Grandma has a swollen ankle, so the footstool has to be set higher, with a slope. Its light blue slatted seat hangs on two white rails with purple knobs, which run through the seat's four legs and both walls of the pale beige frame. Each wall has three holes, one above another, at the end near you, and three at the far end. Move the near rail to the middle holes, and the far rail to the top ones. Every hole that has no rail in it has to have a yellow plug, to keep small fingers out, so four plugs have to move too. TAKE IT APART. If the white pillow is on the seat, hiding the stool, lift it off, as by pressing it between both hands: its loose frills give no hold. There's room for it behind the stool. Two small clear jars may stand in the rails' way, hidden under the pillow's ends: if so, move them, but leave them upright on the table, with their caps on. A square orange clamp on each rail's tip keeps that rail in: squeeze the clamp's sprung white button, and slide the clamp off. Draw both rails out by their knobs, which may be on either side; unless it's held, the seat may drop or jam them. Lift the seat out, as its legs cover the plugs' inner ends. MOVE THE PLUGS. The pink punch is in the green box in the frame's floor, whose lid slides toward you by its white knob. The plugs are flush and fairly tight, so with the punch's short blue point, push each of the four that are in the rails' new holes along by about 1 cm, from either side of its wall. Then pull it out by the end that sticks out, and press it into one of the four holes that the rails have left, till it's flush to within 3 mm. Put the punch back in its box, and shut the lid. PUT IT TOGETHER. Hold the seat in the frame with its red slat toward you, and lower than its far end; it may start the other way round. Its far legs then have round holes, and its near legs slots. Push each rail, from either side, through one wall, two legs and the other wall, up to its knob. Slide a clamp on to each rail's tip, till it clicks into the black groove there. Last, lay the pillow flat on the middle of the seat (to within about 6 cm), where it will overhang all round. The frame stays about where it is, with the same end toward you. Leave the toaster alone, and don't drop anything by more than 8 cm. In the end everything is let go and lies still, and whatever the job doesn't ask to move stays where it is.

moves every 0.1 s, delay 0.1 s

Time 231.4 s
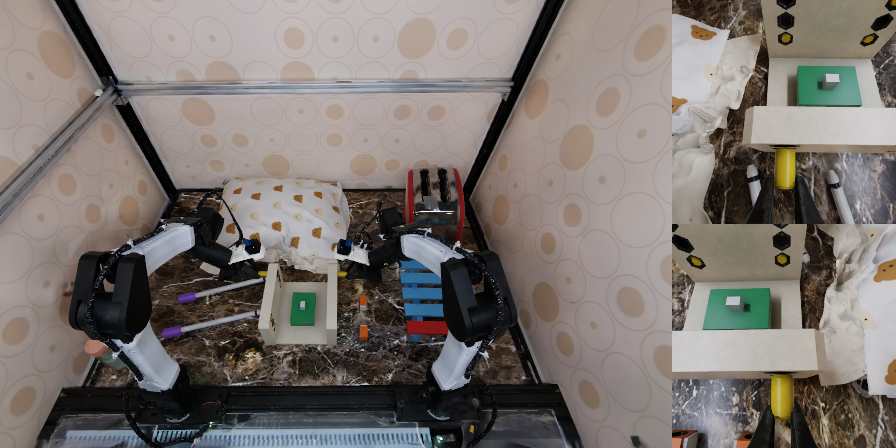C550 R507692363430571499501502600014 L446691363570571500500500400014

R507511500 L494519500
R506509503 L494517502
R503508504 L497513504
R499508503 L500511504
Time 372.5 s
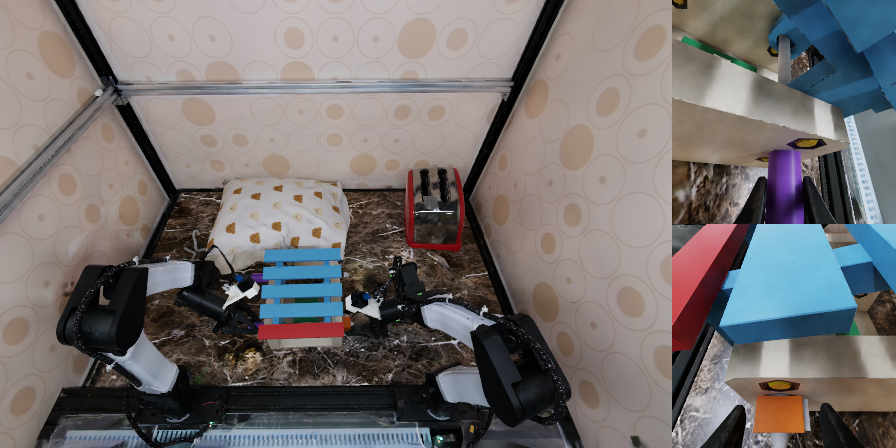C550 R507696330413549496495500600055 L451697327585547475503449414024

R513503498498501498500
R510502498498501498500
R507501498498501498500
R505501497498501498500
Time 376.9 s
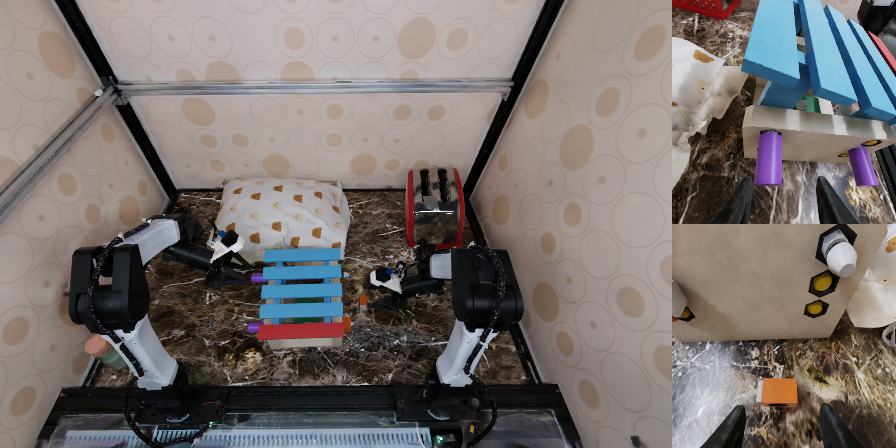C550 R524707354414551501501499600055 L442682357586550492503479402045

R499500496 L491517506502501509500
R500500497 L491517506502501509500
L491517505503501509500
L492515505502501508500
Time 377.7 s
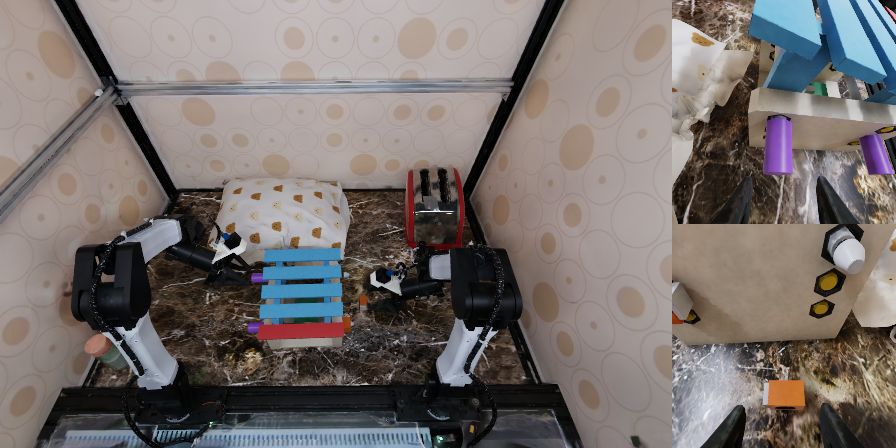C550 R524707353413550500501501600055 L440687359582556491503480402045

hold
L500498500
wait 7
R497505501 L506502499
R493509502 L512504500
R494509502 L510504501
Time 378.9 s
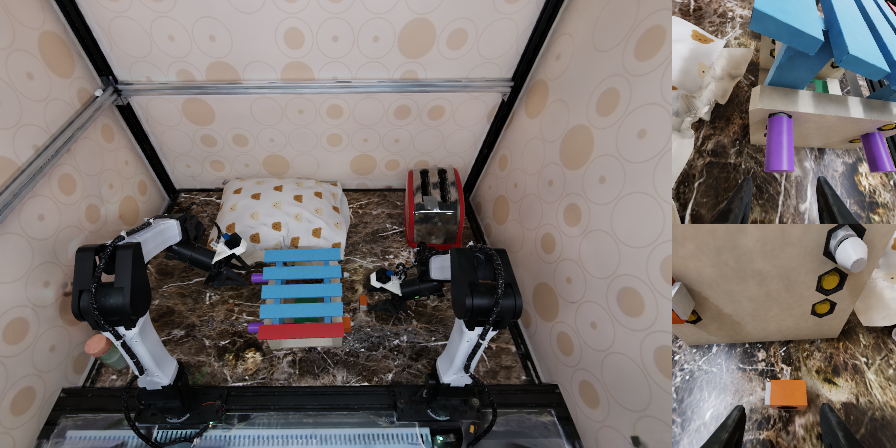C550 R524707352413550500501501600055 L440687359582557491503481402045

R492511504 L513506500500499499495
R491513504 L512507499
R490514504 L512507499
R491513503 L511504500
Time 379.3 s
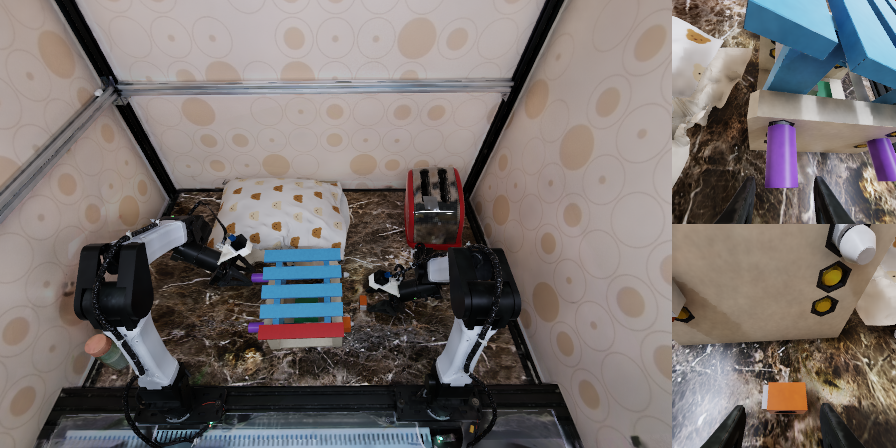C550 R523709353413550501501500600055 L443689359581558491502481402041

R492512504 L510502501
R492512504 L511502501
R492513503 L512502500
R493511503500501500500 L511501500
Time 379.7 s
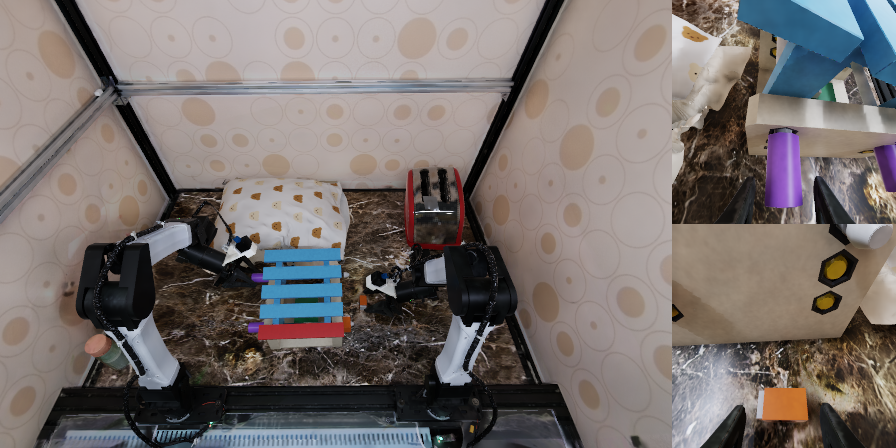C550 R521712353413550501501500600055 L446691359581558491503480402041

R494509502 L507500500
R495507503 L505498500
R496505503 L504497499
R496505503 L504497499
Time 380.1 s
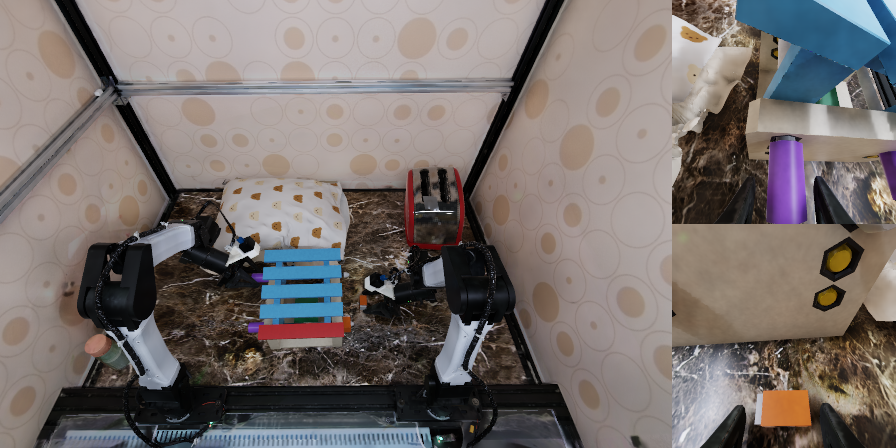C550 R520713353413550502503501600055 L447692360581558491503481402041

R496505502 L504497498
R497504501 L503497499
R498503501 L502496499
L501496500
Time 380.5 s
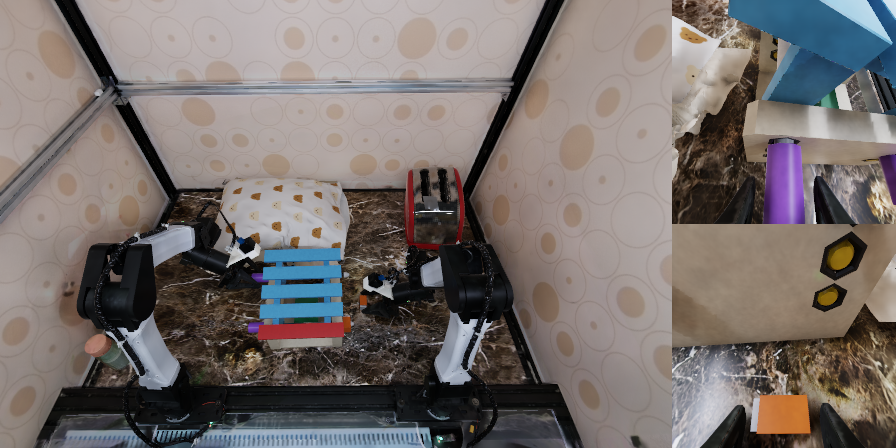C550 R519714353413549502502501600055 L448692359582557491504480402041

L501498500
hold
hold
hold
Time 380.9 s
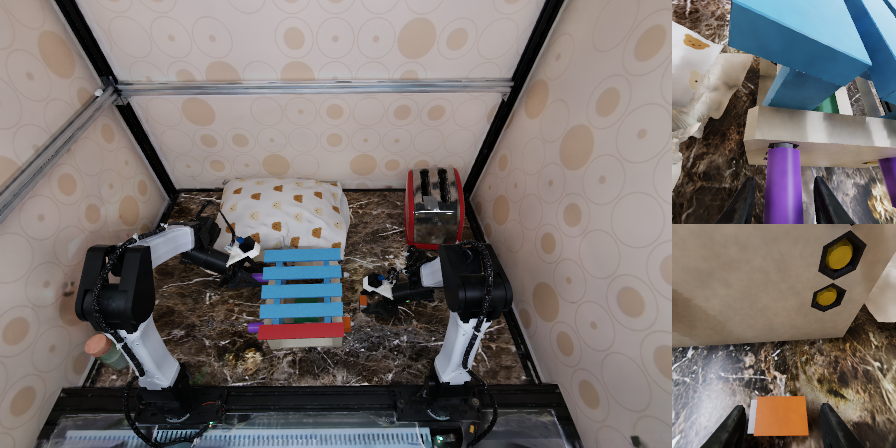C550 R519714354413549502502500600055 L448691359582556492504481402041

hold
R500500500500499499495 L499501499499500501495
R501500500500500499495 L499501499499500501495
R501500500499500499490 L499501500499500501490
R501500500499500499490 L499501500499500501490
R501500500500500500490 L499501500499500501490
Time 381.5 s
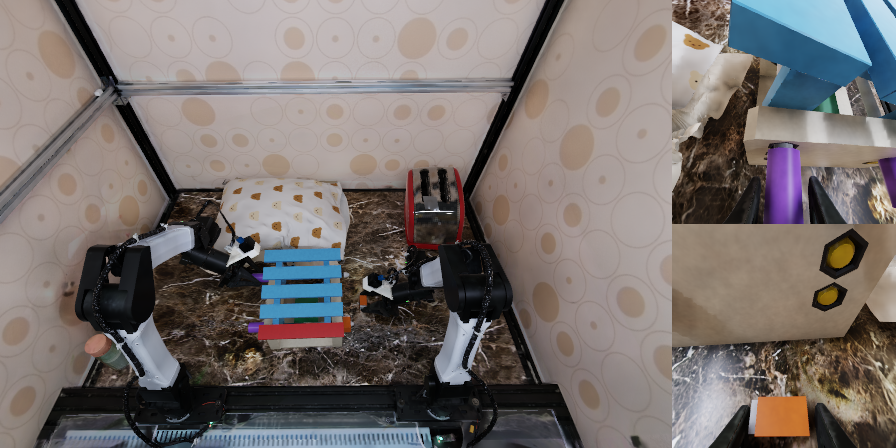C550 R519714353413550502502501600045 L448691359582556492504481402030

R500499501500500500490 L499501499499500501490
R500499501500500500490 L499501499499500501490
R500499501500500500490 L499501499499500500490
R500499501500500500490 L499501499499500500495
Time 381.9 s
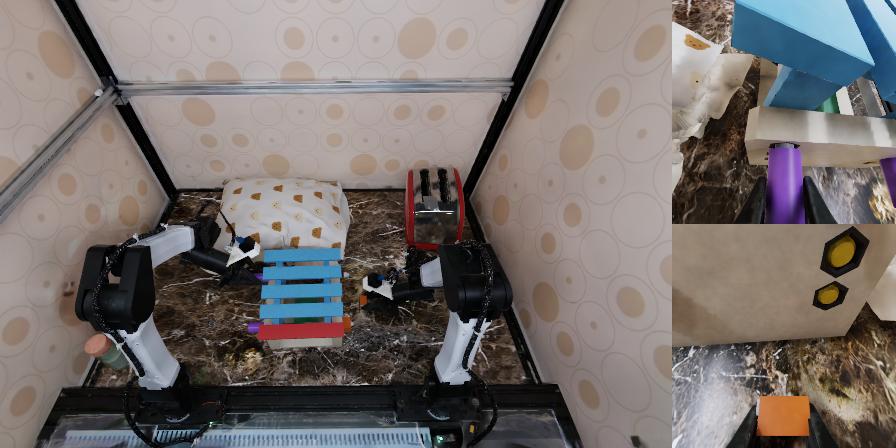C550 R519714353413550501502501600032 L448691359582556493504482402024

R500500500500500500490 L499501499499500501495
R500500500501500500495 L499501499499500501495
R500500500501500500495 L500501499499500500505
R500491501501500500495 L502499499499501499500
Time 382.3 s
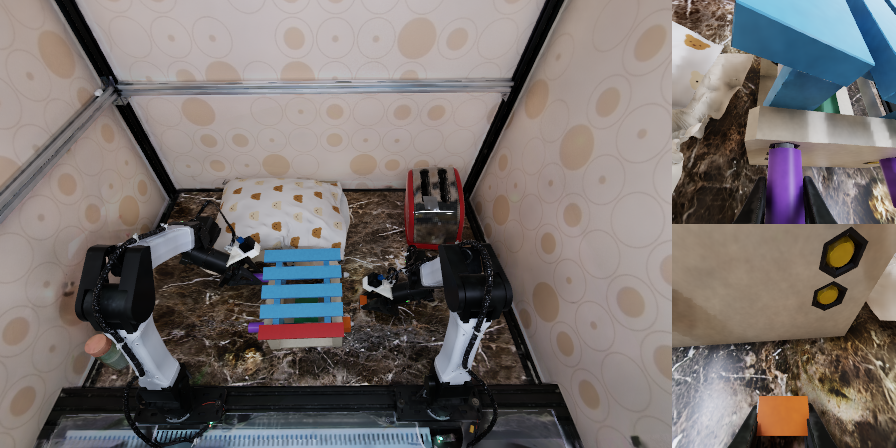C550 R519714353414550501502502600031 L448691359582556493504482402024

R500482502501500500505 L505497498499501498500
R499468507501498500500 L508496498499501497500
R498456513502498500500 L510494498499501496500
R498460512 L511494498500502495500
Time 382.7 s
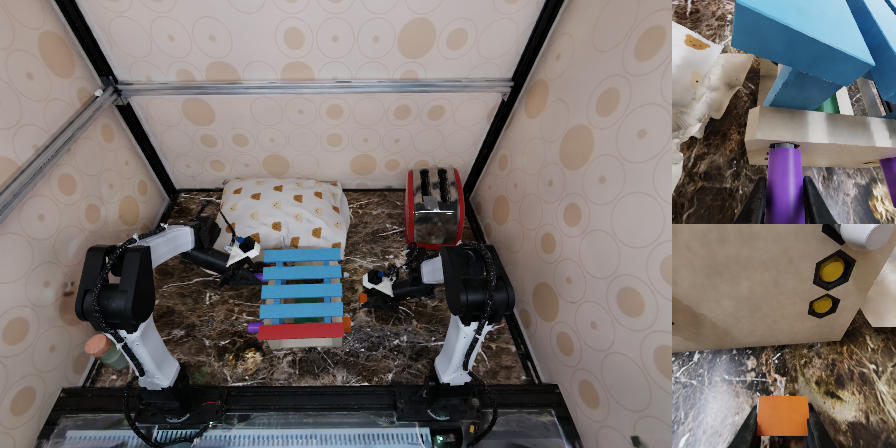C550 R519712354414550501502503600031 L448691359582556493504482402024

R497464508499497500500 L511494498500502496500
R497469504497496500500 L512494498500502496500
R497470505497496500500 L512494498500502496500
R498475503498497500500 L512494498500502496500
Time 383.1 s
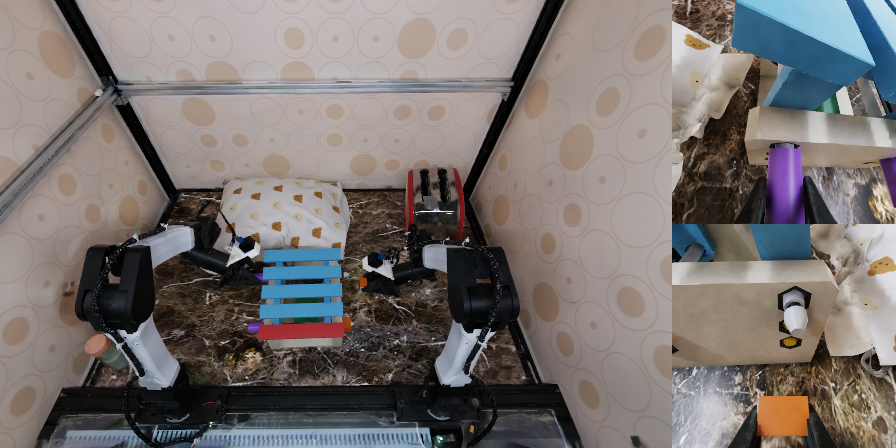C550 R519699361414550500500499600031 L448691359582556493504482402024

R496481499497497501500 L512494498500502496500
R494485498497498501500 L512494498500502496500
R493485500 L511494498500502496500
R494487501499498501500 L509495498500501496500
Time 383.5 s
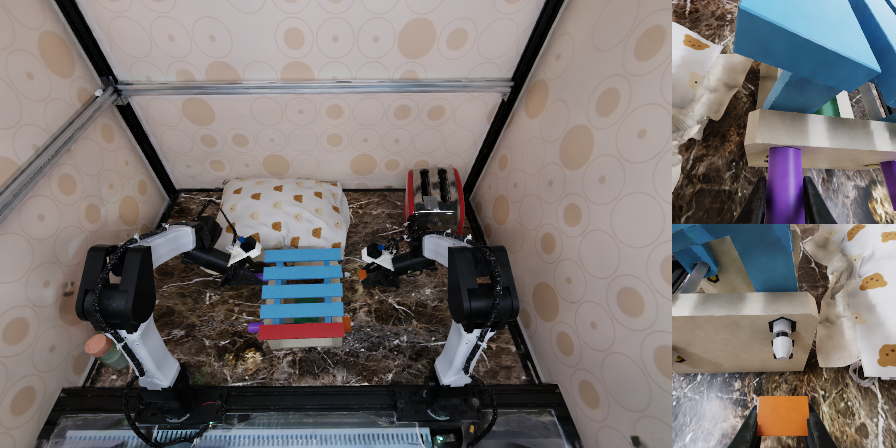C550 R518693363414551497497500600031 L449691360582556492504481402024

R496489501 L508495498501501496500
R494492500 L506496498501501496500
R492495499 L504497499500501497500
R490496498 L503498499500501498500
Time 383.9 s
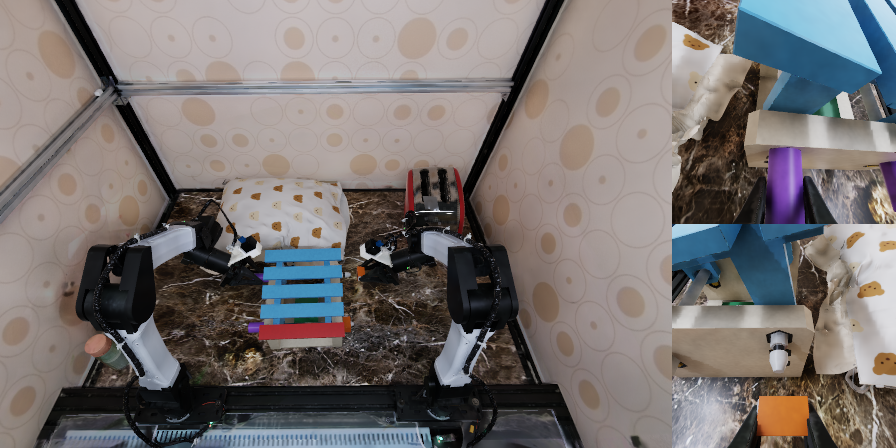C550 R517691364414551497496500600031 L449691360582556492504481402024

R490496500 L502499499
R493496502 L502499499
R496496502 L502499499
R498496502 L502499499
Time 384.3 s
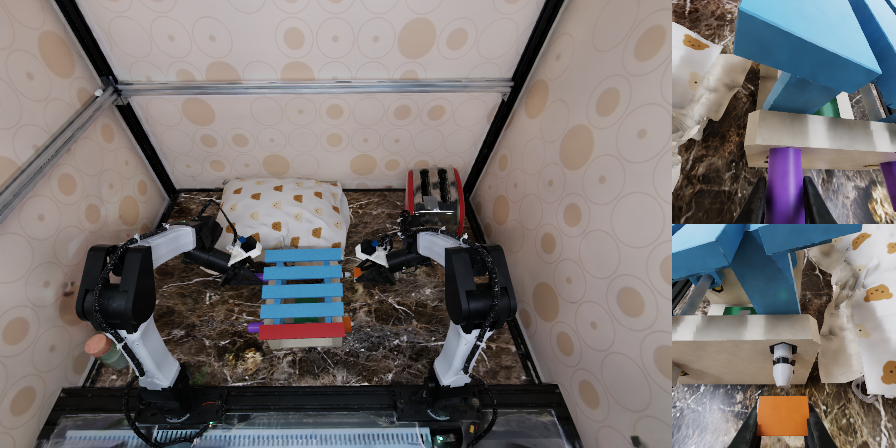C550 R514691363414550494495502600031 L449691360582556492504481402024

R499496501 L502499499
R499496501 L502499499
R499496501 L502499499
R499497501 L502499499
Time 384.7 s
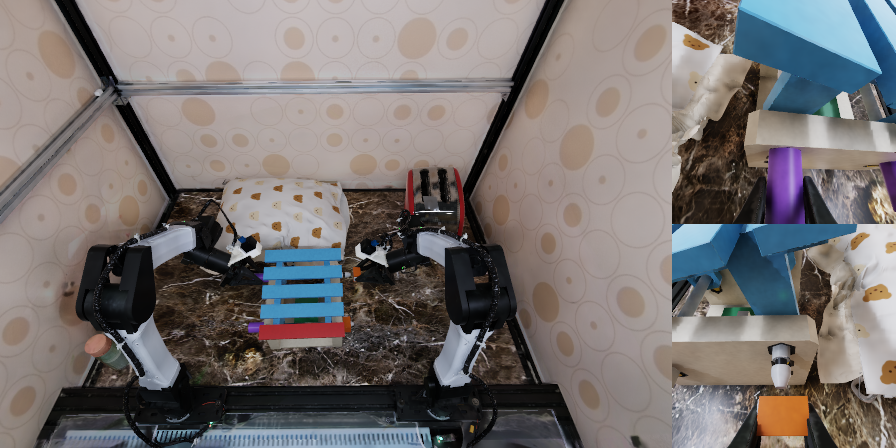C550 R514691363414550495495502600031 L449691360582556492504481402024

R499497500 L502499499
R499497499 L502499499
R499497498 L501499499
R499498498 L502499499
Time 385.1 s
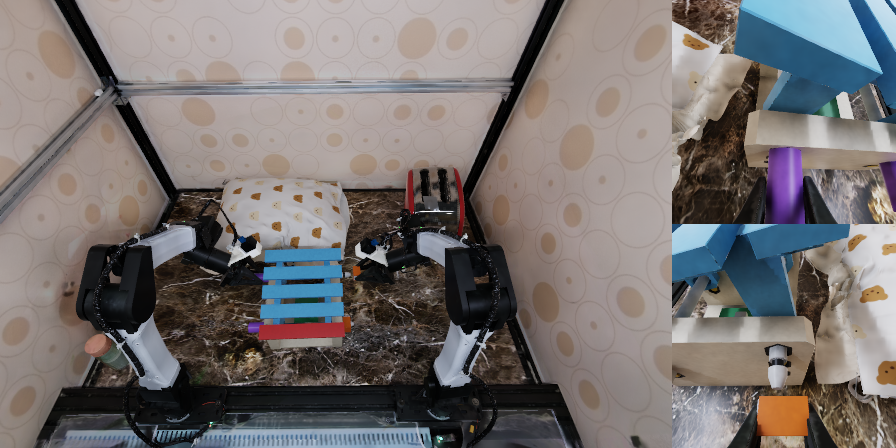C550 R514691364414550496496501600031 L449691360582556492504481402024

L501499499
L501499499
L501499499
L502499499
L502499499
R499499500 L501499499501500499500
R497499500500501500500 L500500499
R495499500
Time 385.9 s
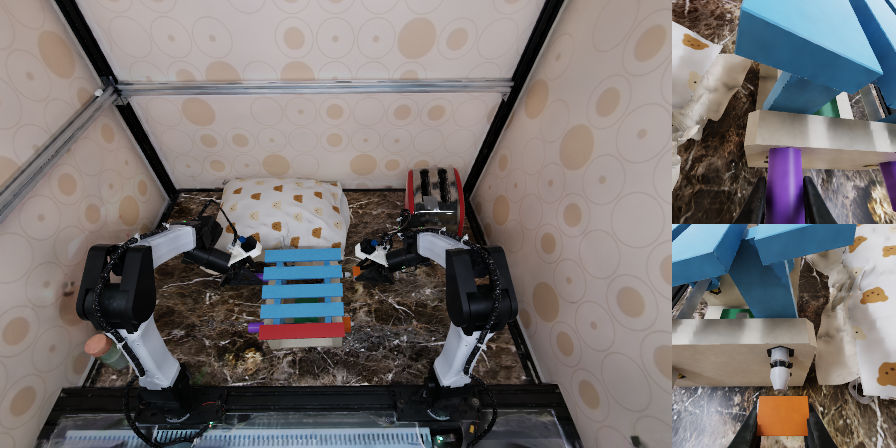C550 R514690363414550496496501600031 L449691360582556492504480402024

R494499500
R494499502
R494499503
R494499502
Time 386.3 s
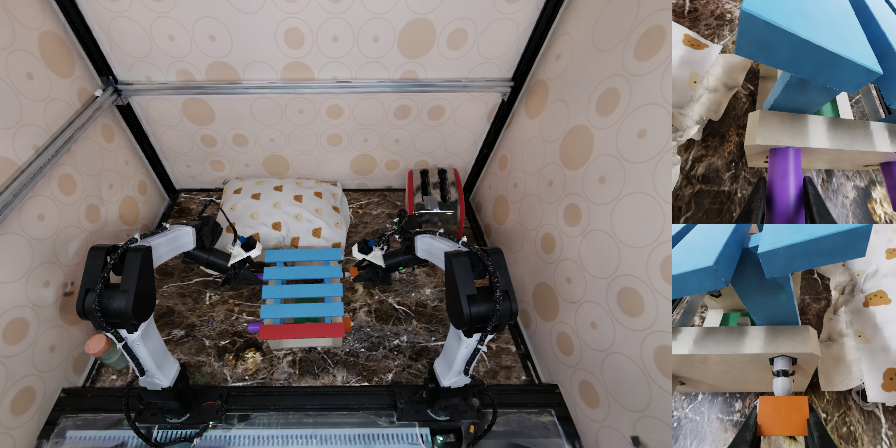C550 R511690363413550496496502600031 L449691360582556492504480402024

R493499502
R493499502
R493499502501500500500
R492498501 L501499499
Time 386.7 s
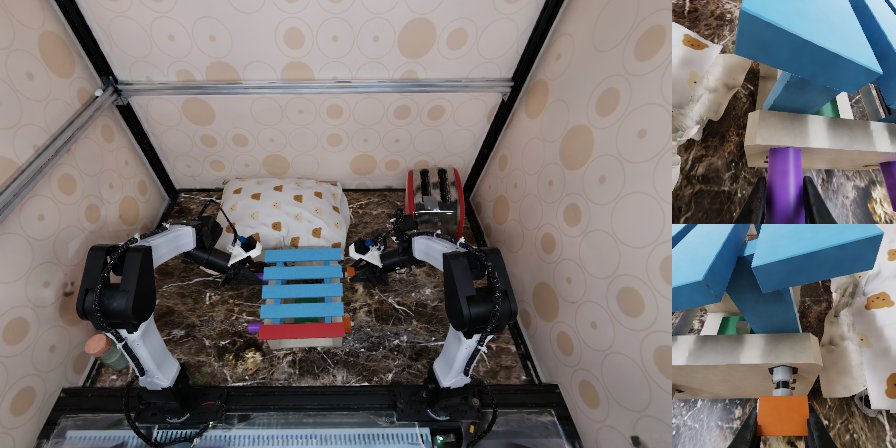C550 R509690362413550496496503600031 L449691360582556492504480402024

R491498500 L502499499
R491497500 L502498499
R491497500501500501500 L503498499
R492497500 L503498499501500498500
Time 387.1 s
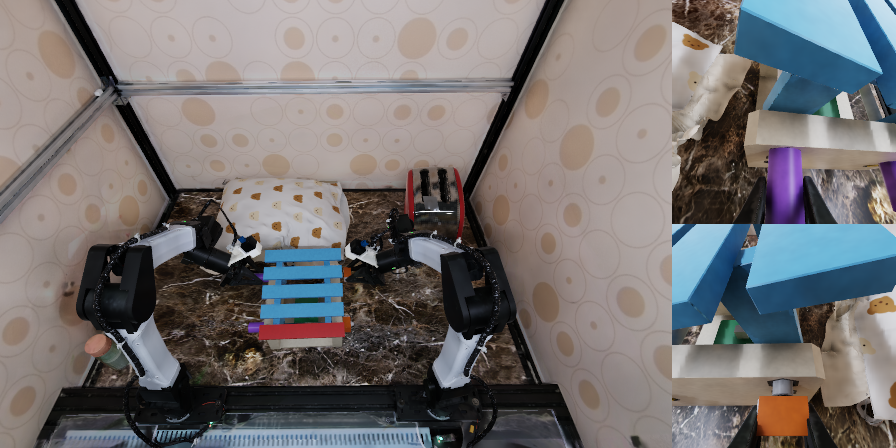C550 R507690362414550495496502600031 L449691360582556492504480402024

R492497500 L503497499
R492496499 L503497499
R492496499501499501500 L503498499
R495497499 L502499499500500499500
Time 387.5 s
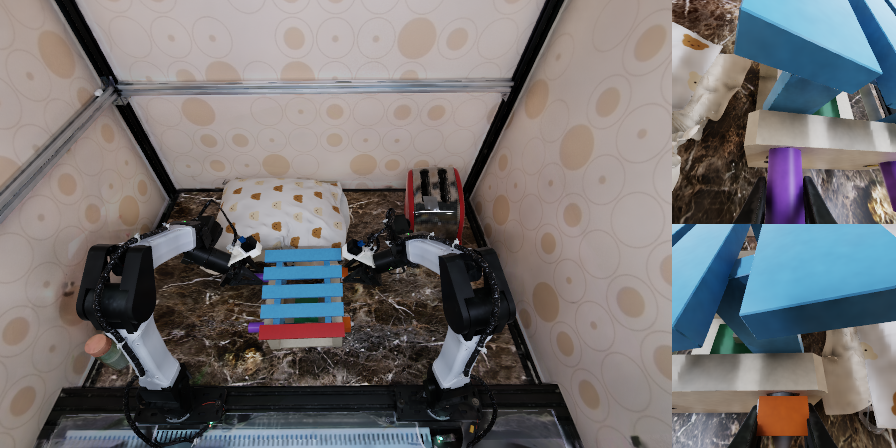C550 R505690362413550496496502600031 L449691360582556492504481402024

R498498499500499500500 L500500499
R499498499
R499498499
R498498500
R498498500
R498498500
R498498500
R498498500
R499498501
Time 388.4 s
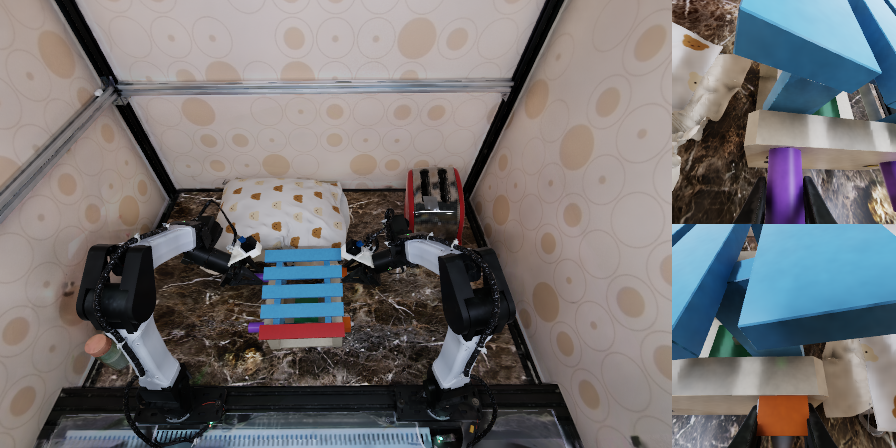C550 R504690362413550496496502600031 L449691360582556492504481402024

R499498500
R499498500
R499498500
R499498501
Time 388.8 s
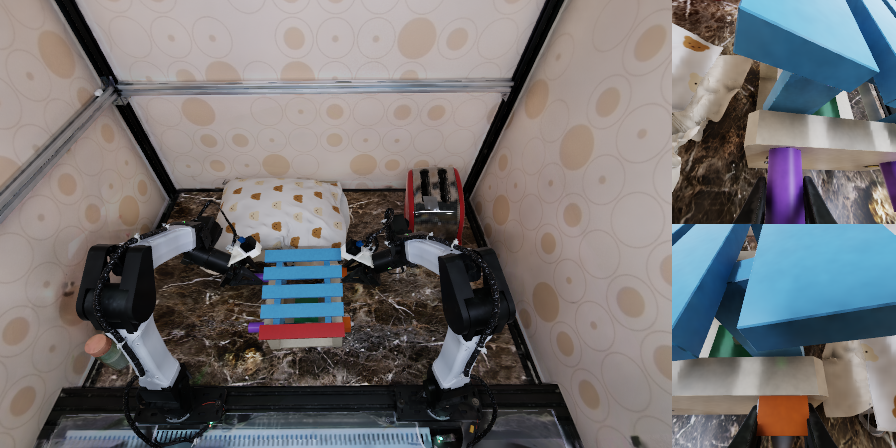C550 R504690362414550495496502600031 L449691360583556492504481402024

R499498501
R500499501
R502499501501501500500
R502499501
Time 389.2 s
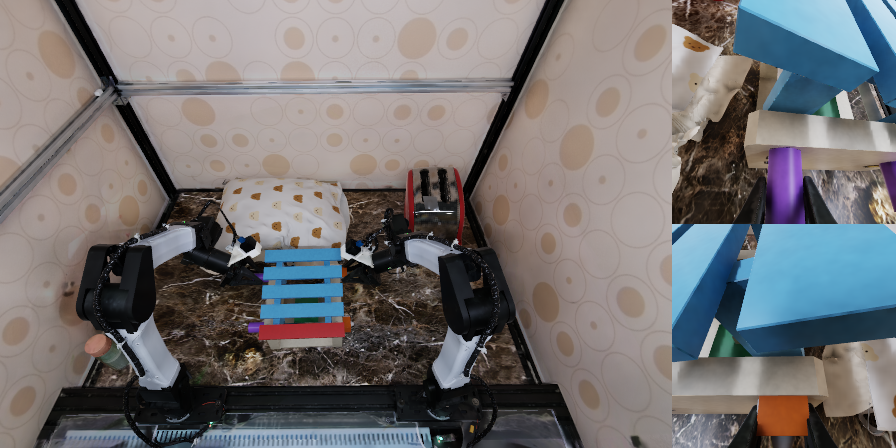C550 R504690362414551495496502600031 L449691360583556492503481402024

hold
R502500500500501500524
R502500500500501500524
R502500500500501500515
R503503501
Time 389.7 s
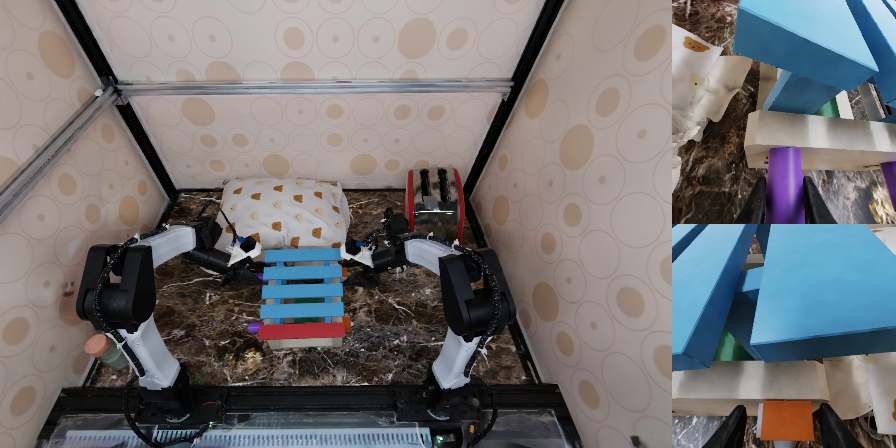C550 R504689362413550495495501600054 L449691360583555492503481402024

R503505501
R503505501
R506505501
R509505501
R511505500
R510504500
R510504499
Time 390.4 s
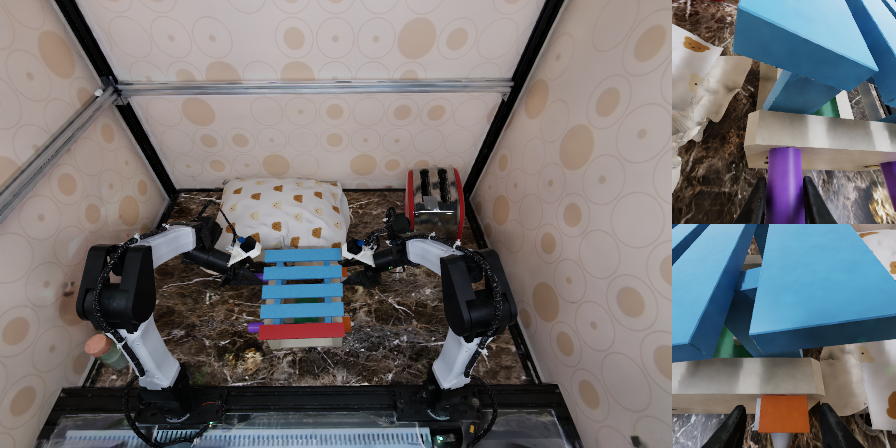C550 R505689362413550496496500600054 L449691360583555492503481402024

R510503499
R509503499
R507502500
R504502500
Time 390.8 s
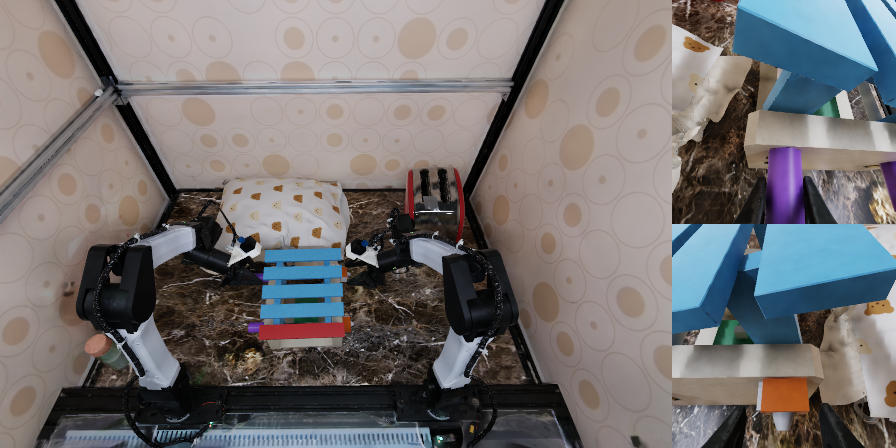C550 R508690362414550497496501600054 L449691360583555492503481402024

R503501500
R502501501
R502501501
R502501501
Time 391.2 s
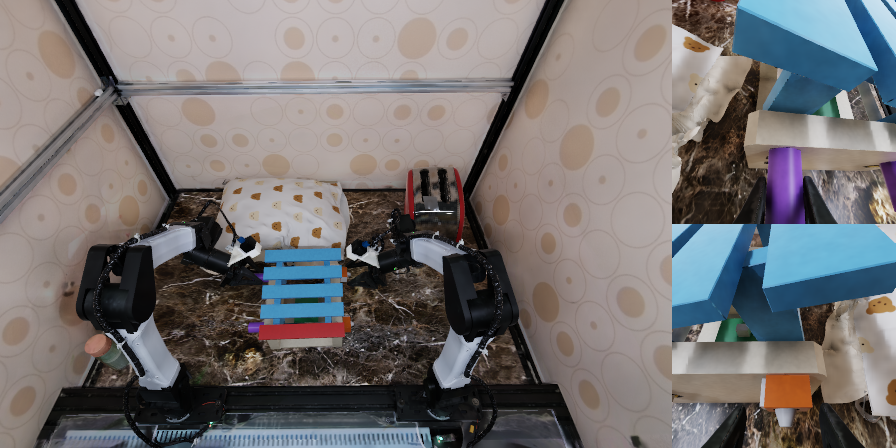C550 R508690362414550496496501600054 L449691360583555492503481402024

hold
hold
hold
hold
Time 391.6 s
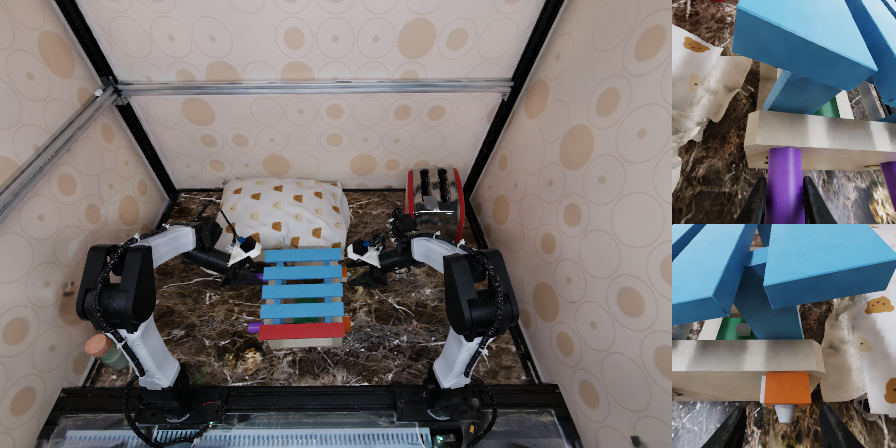C550 R509690362414550496496501600054 L449691360583555492503481402024

R500502501
hold
hold
hold
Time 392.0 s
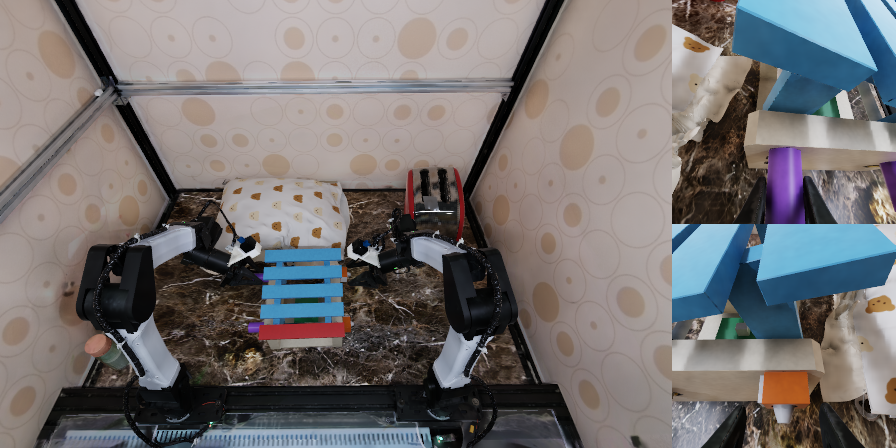C550 R508690362414550496496501600054 L449691360583555492503481402024

hold
R495500500500500500496
R492500500
R490500500
R489501499
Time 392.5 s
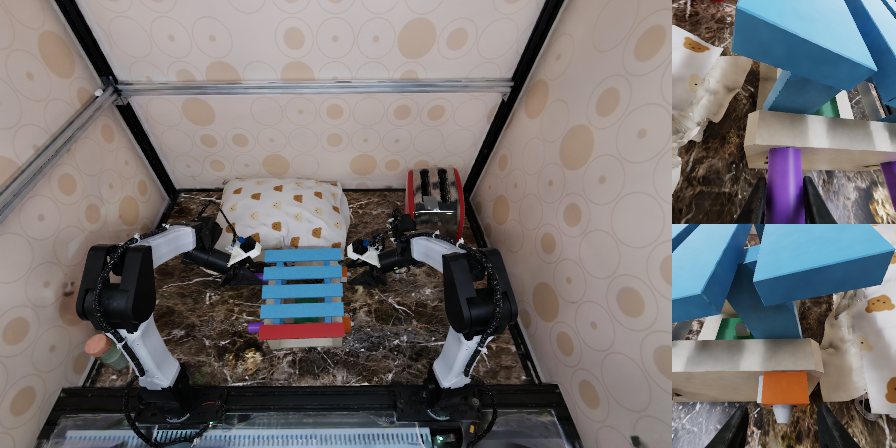C550 R508690362414550496496502600051 L449691360583555492503481402024

R487501499
R488502499
R491503498500500499495
R495503498500500499495
